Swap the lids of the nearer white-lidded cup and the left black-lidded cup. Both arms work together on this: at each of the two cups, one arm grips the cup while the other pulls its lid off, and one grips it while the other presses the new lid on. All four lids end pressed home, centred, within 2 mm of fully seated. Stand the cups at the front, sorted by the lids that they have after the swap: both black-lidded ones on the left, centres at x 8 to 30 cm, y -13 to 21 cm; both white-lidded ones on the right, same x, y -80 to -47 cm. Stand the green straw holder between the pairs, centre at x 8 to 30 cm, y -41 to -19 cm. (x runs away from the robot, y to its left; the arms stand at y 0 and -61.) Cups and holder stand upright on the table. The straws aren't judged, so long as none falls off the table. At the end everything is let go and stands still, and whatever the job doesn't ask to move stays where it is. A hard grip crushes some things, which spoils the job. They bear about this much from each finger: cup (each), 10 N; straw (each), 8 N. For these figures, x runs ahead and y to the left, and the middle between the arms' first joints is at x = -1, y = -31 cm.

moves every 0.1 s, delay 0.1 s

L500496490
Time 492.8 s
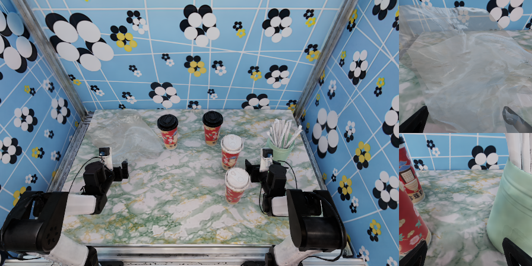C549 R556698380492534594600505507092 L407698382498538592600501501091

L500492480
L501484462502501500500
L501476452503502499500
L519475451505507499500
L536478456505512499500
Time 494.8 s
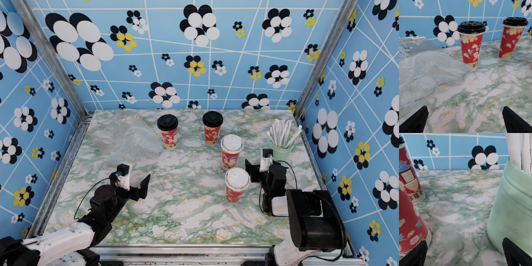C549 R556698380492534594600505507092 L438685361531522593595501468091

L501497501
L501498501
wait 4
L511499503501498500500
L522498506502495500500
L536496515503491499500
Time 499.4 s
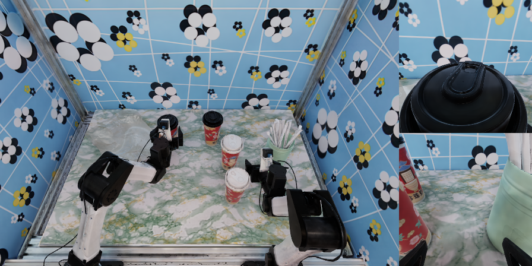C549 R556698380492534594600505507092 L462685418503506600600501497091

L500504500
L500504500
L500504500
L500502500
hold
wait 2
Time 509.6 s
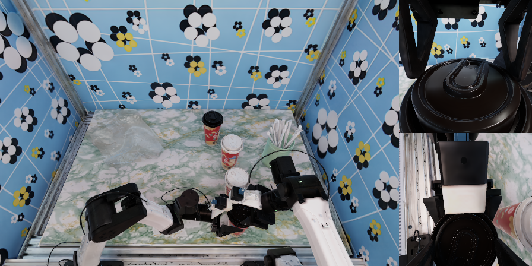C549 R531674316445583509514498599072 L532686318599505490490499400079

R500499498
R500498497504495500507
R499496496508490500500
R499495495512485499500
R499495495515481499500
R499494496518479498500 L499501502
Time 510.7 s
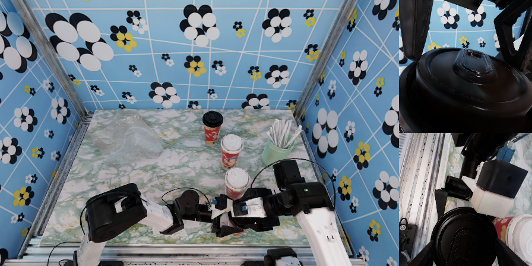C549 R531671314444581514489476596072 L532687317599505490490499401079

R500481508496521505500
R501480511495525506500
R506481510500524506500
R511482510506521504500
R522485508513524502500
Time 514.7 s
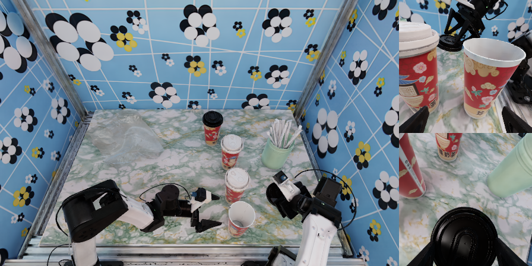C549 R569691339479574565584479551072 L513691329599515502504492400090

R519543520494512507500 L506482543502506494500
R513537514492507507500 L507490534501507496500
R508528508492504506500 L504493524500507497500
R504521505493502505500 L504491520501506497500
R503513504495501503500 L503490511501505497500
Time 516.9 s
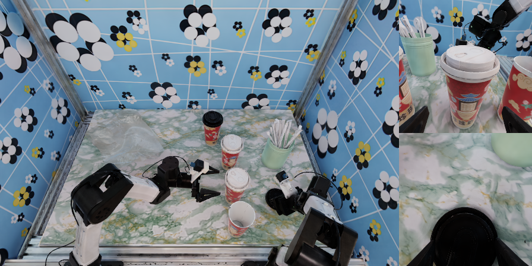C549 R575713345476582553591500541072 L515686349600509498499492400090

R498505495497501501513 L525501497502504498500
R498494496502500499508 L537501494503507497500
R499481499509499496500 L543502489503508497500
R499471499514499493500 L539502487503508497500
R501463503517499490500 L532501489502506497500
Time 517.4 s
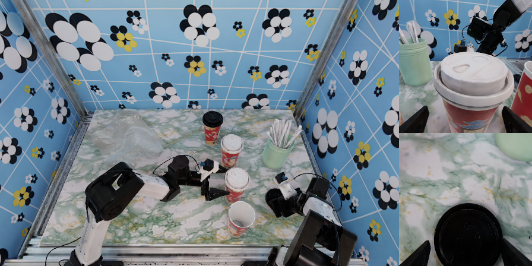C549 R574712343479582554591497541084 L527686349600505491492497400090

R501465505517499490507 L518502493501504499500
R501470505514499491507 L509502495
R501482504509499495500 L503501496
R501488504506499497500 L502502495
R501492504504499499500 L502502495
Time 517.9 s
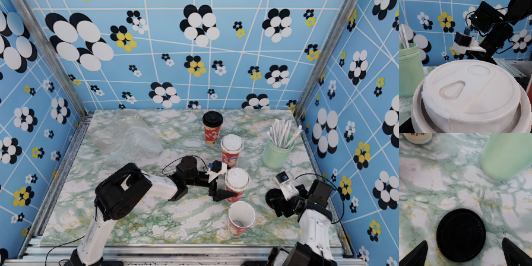C549 R575704343486576564591484539090 L531686349599503489489498401090

R501493504504499499500 L502502495
R501492504505499499500 L502502495
R501492504505499498500 L502502496
R500492504505499498500 L502502497
R500493504504499499500 L501502499
R500495504503499499500
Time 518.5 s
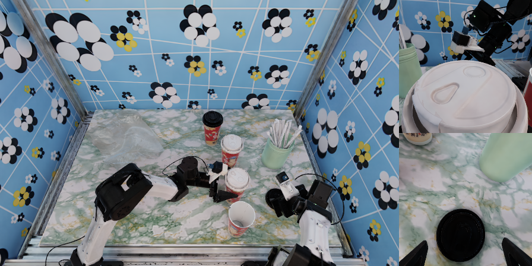C549 R575703344487575565590482539090 L532686348599503488488498401090

R500497503
R500498502
R500498501
hold
hold
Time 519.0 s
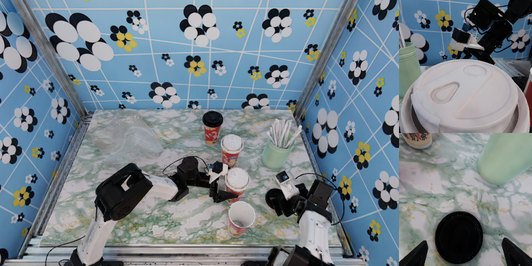C549 R575702344487574566590481539090 L532686348599504488488497401090

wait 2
R494487500500496500500 L500500500500500500495
R488475500499491500500 L500500500500500500495
R478453501499484499500 L500500500500500499494
R469438500498478499500 L500500500500500500494
R460431496496474500500 L500499500500500499494
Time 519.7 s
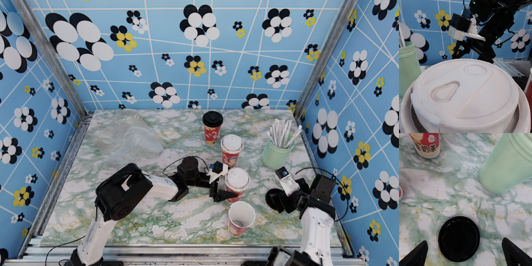C549 R571690347481572566584477549090 L532687348599504488488497401082

R455432490493472501500 L500497500500500499494
R451440486490470502500 L500497500
R450448483488470501500 L500498500
R449469481487471501500 L500498500
R449484481488473500500 L500498500
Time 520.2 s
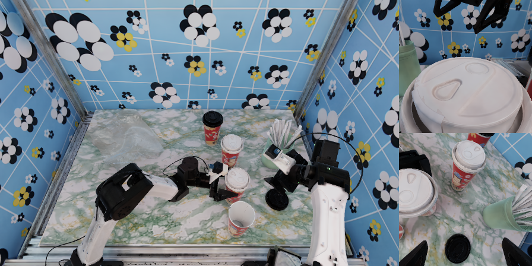C549 R557663349462573557562475574090 L532687348599504488488497401079

R458505482489479500500
R468514487492485500500
R484512492494493500500
R494511494495497499500
R499507497497499499500
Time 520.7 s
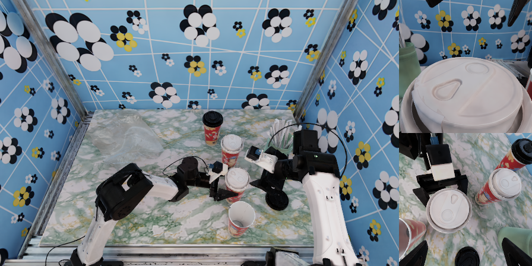C549 R543661345450576540542481589090 L532686348599503488488497401079

R500507497497500499500
R500507497497500499500
R500507497497500499500
R500505498
R501504498
R501503499
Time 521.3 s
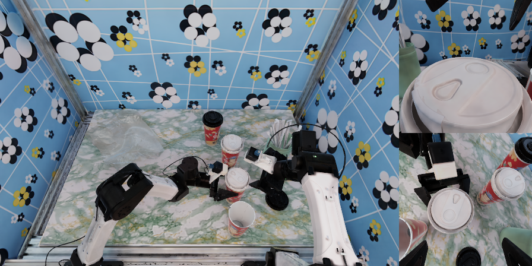C549 R543662345450577539541481589090 L532686348599503488488497401079

R501503499
R501502499
hold
hold
hold
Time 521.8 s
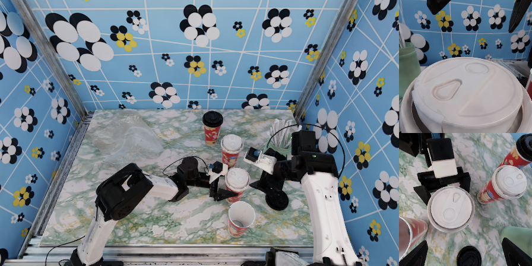C549 R543663345450578539541482589090 L532686348599503488488497401079

hold
hold
R488503500497495501495
R475505501495489501495
R467510502493486501494
R466509504493486501495
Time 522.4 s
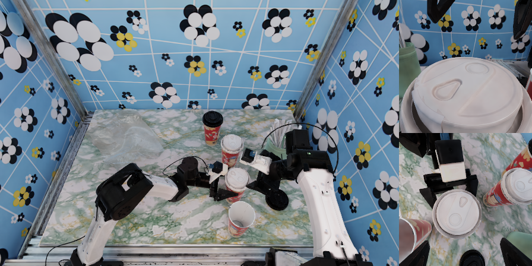C549 R538666344447580530535488593086 L532686348599503488488497401079

R477506505495491501500
R486505507496495501500
R494503506497499501500
R496501506498499501500
R496501506498500501500
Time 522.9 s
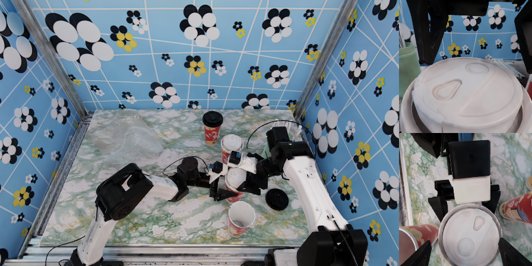C549 R531672344445582515524499597082 L532687348599504488488497401079

R497501505498500500500
R497500505 L500498500
R497500504 L499498499
R497499503 L499498499
R498499503 L499498499
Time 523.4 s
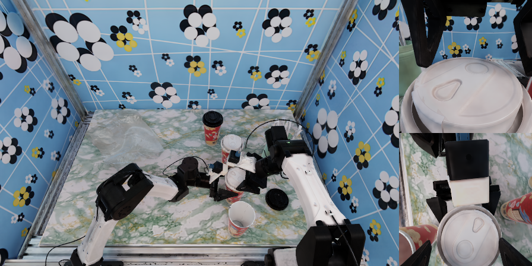C549 R531673345445582514524500597082 L532687348599504488489496401079

R498499503 L500498499
R498499503 L500498499
R498499502 L499498499
R499496501 L500498500
R500494501 L500498501
R500495501 L500498501
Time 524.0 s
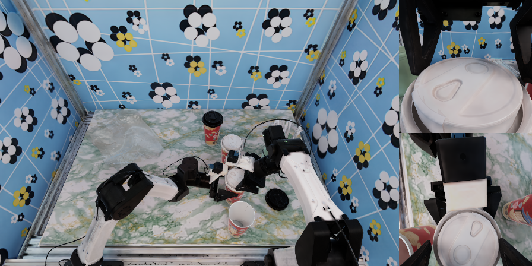C549 R530674346445583512524502597082 L532687347599504487488496401079

R500496501 L500498501
R500497500
R500497500
R500497499
R501498499
hold
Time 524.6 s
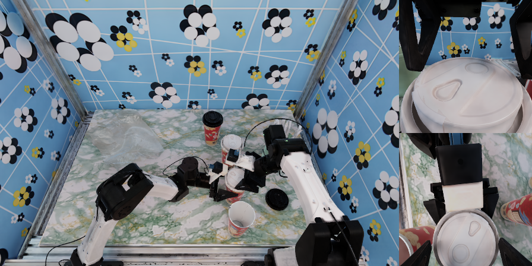C549 R530673346445582513524500597082 L532687347599504487488496401079

hold
hold
hold
R500501500500500500495
R500501500500499500495
R500501500500499500494
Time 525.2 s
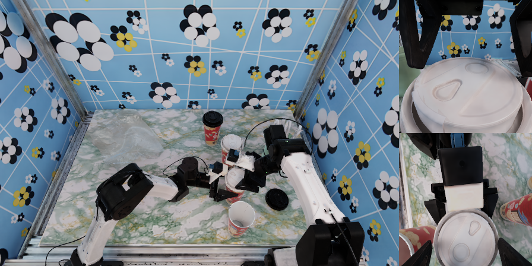C549 R530673346445582514524500597077 L532687347599504487488496401079

R500501500500500500494
R500501500500500501494
R500501500500500501495
hold
R499501499
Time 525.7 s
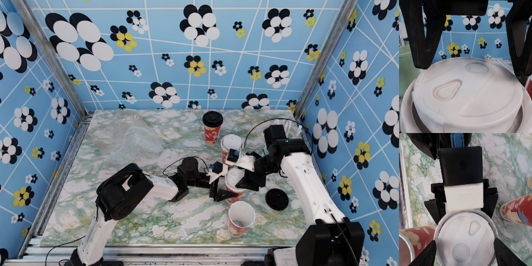C549 R530673346445582514524500597069 L532687347599504487488496401079

R499501499
R499501499
R499501499
R499500498503495500500
R499499497507490499500
R499497497511485498500
R499496496513482497500
R499495496515481497500
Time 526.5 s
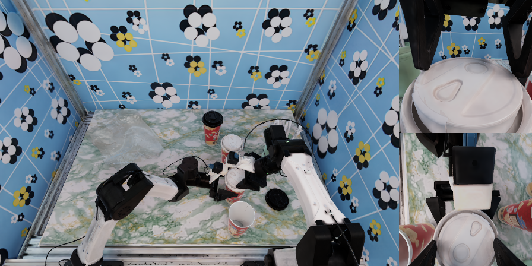C549 R530672346444582514515494599069 L532686347599503487488497401079

R498495496516480496500
R498492497512487498500
R499490498508494499500
R500488500501506502500
R500485502496514504500
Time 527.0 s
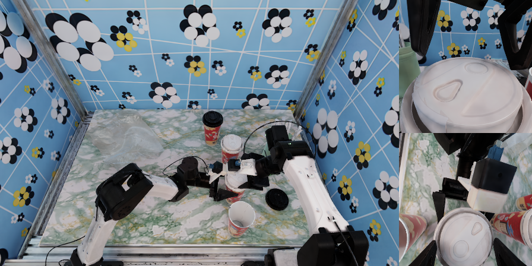C549 R530670345444581517499478598069 L532686347599503487488497401079

R501483504492521506500
R502482506490524507500
R506482504494521506500
R511483502498517504500
R521485499502517503500
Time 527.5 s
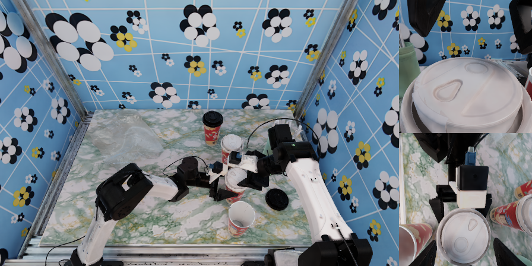C549 R531666345444580522519486597069 L532686347599503487488497401079

R528487496504517502500
R528491495504516501500
R524496494502514501500
R514500497500509501500
R507502499499505501500
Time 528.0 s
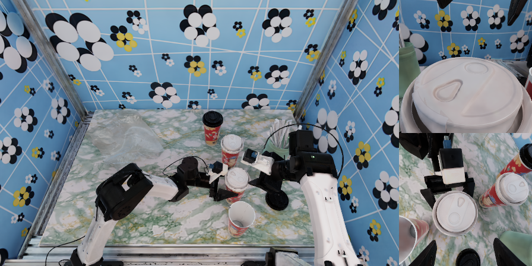C549 R541661343449577538538480590069 L532686347599503487488497401079

R501502501498503501500
hold
hold
hold
hold
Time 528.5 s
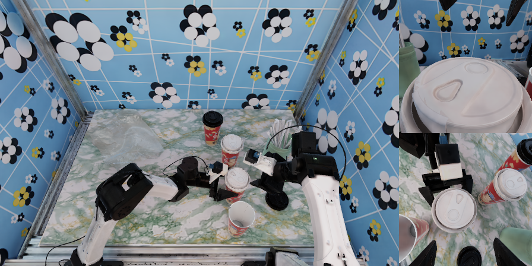C549 R542662343450577539540481589069 L532686347599503487488497401079

hold
hold
hold
hold
hold
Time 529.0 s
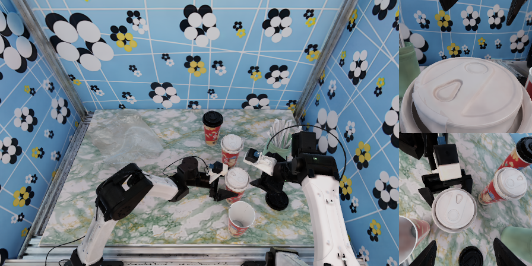C549 R542662343450577539542482589069 L532686347599503487488497401079

hold
R489506503498494500513
R478510504496488500513
R469517505492483500507
R468518505492482499500
R477514505494487499500
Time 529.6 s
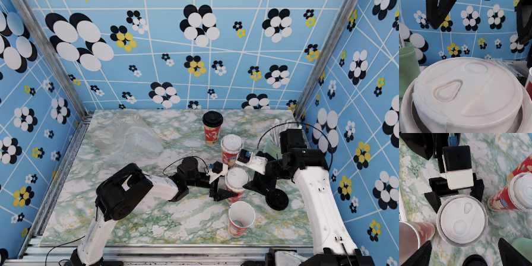C549 R535667344446580526532491594081 L532686347599503487488497401078

R486509506496491499500
R494503506499495500500
R497502505499496500500
R497502503499497500500
R497504503498497499500
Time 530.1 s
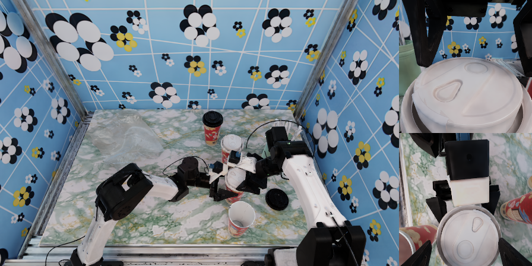C549 R531673345444582514524499597081 L532687348599504488488496401078

R497504502498497499500
R498502500
R499497499
R499497499
R499497499
R499497499
R499497499
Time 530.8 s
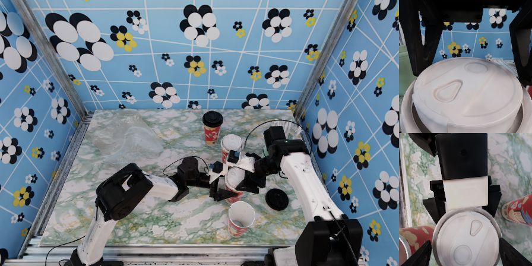C549 R530675346444582512523501597081 L532687348599504488488496401078

R500498499
hold
hold
hold
hold
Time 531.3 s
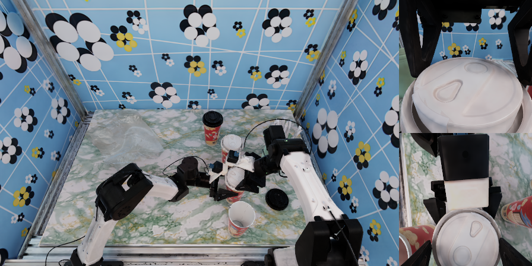C549 R530674346444582512521500598081 L532686348599503488488497401078

R500500500500501500495
R500500500500501500495
R500500500500501500494
R500500500500501500494
R500500500500500500494
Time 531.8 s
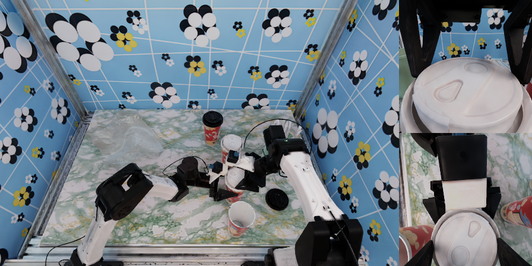C549 R530674346444582512521500598075 L532686347599503487487497401078

R500500499499500500495
hold
hold
R500499499503496500507
R500498498507491499500
R500496497511486498500
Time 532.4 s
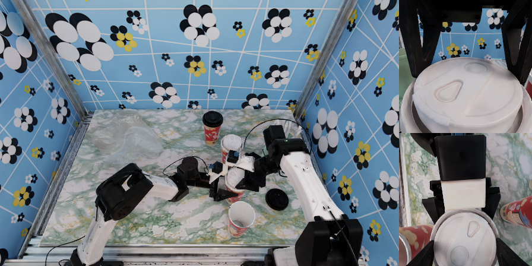C549 R530674346445582512520499598073 L532686347599503487487497401078

R500495496515482497500
R499494496517479497500
R499493495519477497500
R499491496516483498500
R499488497512491499500
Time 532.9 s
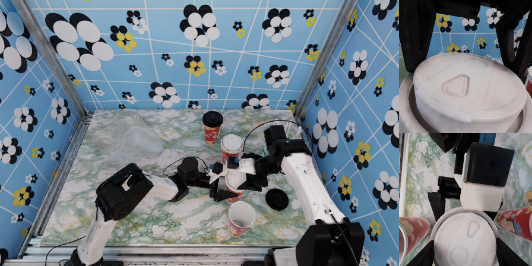C549 R530673345445582514502485599073 L532686347599503487487498401078

R499486499504503502500
R500484502499512504500
R501482504495519505500
R502480506493523507500
R507482504496521506500
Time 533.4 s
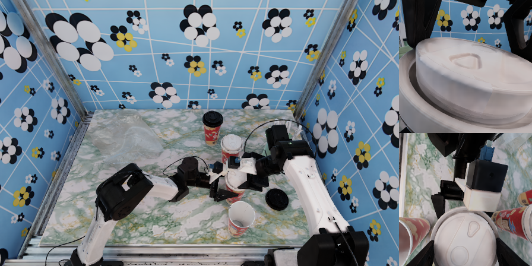C549 R530669345444581517508485598073 L532686347599504487488496401078

R512483501500516504500
R522486498504516503500
R529488497506516502500
R530492495506516501500
R526496495504514501500
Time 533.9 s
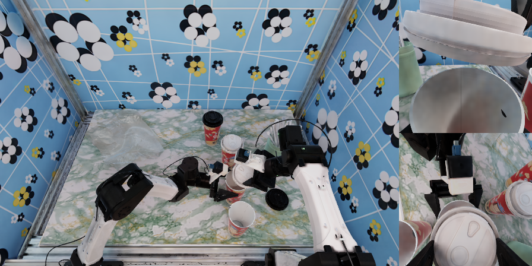C549 R537663344447579531530484594073 L532686347599504487488496401078

R515500497502508501500
R508502499501504501500
R502503500
R501503500
R501502500
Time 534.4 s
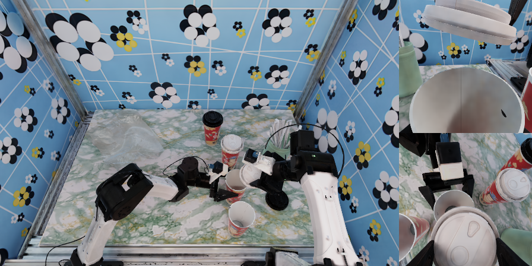C549 R542662343450578537538482591073 L532686347599504487487496401078

R501502500
hold
R501499502
R500498502
R499498502
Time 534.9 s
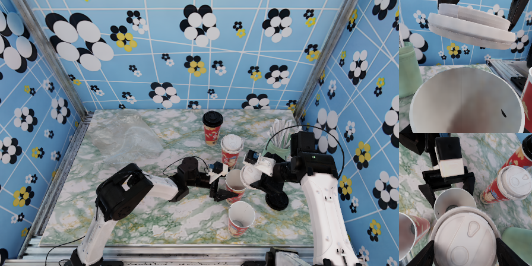C549 R542663343450578537539482590073 L532686347599504487487497401078

R499499501
hold
hold
hold
hold
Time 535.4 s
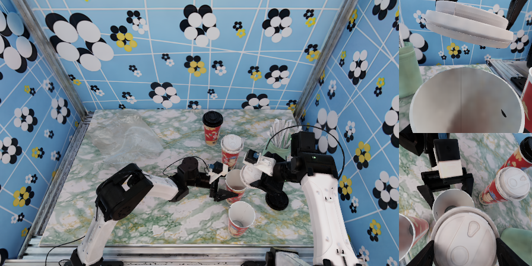C549 R542663343450578538539481590073 L532686347599504487487497401078

hold
hold
L500500500500500500513
L500500500500500500513
L500501500500500500508
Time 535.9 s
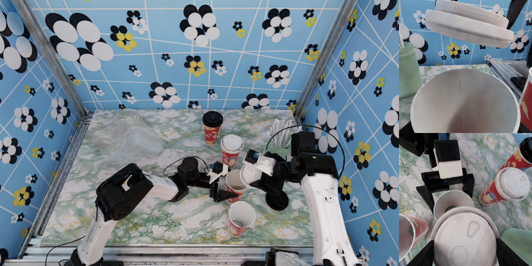C549 R542663343449578538539482590073 L532686347599503487487497401086

hold
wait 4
R500499487503502500500 L487501502499497502500
R501499475505505500500 L475501504498495503500
R502498457510508499500 L455500503496492504500
R503495448513510498500 L442491506497489504500
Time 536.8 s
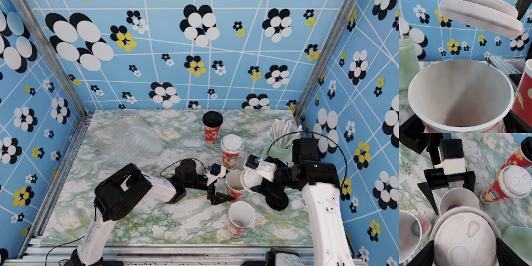C549 R542663338451576542541478589073 L528690346599507489490493401090

R503498448512510498500 L447485482500489502500
R504500452509510498500 L460484458502491500500
R504503462504509498500 L477489439503494499500
R503506470501507498500 L488491435504495498500
R500505481499503499500 L498491447504495497500
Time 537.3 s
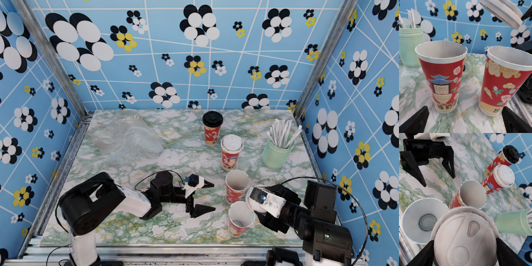C549 R543661318461567563552459575073 L509689330599512500501491400090

R500505489 L503490460504495497500
R499504496 L512489480504496496500
R499502498 L517491492503497496500
L512493501502498497500
L509495504501498498500
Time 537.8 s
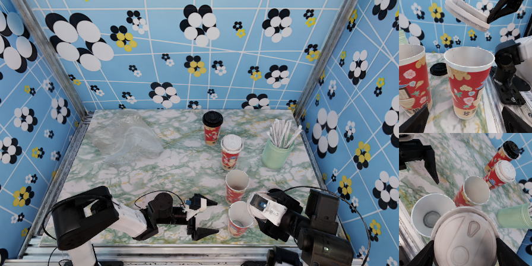C549 R543662315462567564553460574073 L513686318600510501501496400090

L504498503
L503499501
L503499500
L503499500
L503499500
